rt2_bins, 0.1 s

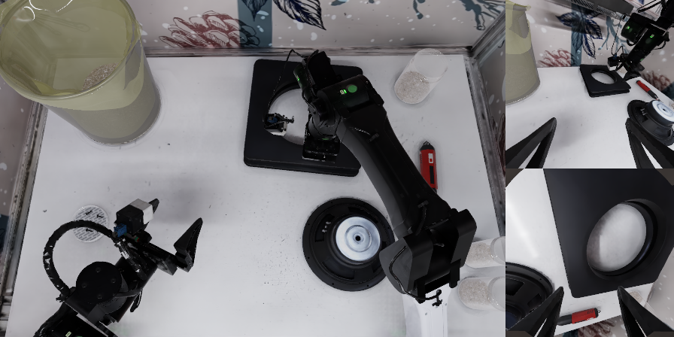R 456 -128 119, 18 -3 -98, 98 -12 18, 77. L 271 151 197, 84 -46 -29, -41 -88 23, 95. Camera 147 2 848, 31 1 -95, 0 -100 -1

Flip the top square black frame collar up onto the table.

0 129 130 127 129 128 129 51 128 128 128 128 128 128 0
